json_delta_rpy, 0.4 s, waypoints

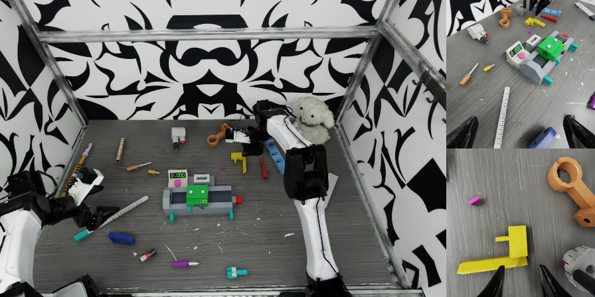R 533 -139 56, 20 39 -90, 98 -9 18, 37. L 247 281 190, 55 -61 -58, -74 -67 0, 90. Camera -130 -47 861, 64 -1 -77, -1 -100 0

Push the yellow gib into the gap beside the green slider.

{"right": {"position": {"x": 0.4, "y": 7.1, "z": -28.9}, "rotation": {"roll": -0.3, "pitch": 1.2, "yaw": -1.0}, "grip": 0.40}, "left": {"position": {"x": 0.0, "y": 0.0, "z": 0.1}}}
